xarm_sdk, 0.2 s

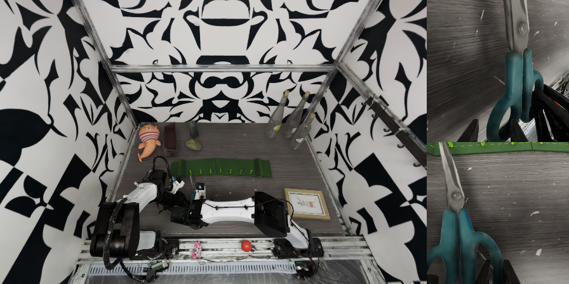R 176 110 59, 60 -7 -80, -7 -100 4, 11. L 173 185 52, -3 -67 -75, -3 -75 67, 29. Camera -122 73 905, 62 -2 -78, -1 -100 1
right.set_servo_cartesian([176.4, 109.9, 59.3, 177.3, -36.9, -2.3])
right.set_gripper_position(107)
left.set_servo_cartesian([172.8, 185.0, 52.5, 138.2, 0.4, -2.4])
left.set_gripper_position(277)

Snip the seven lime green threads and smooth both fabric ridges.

right.set_servo_cartesian([176.3, 109.7, 59.3, 177.1, -36.9, -2.2])
right.set_gripper_position(0)
left.set_servo_cartesian([174.6, 181.6, 46.1, 138.2, 0.8, -2.0])
left.set_gripper_position(225)
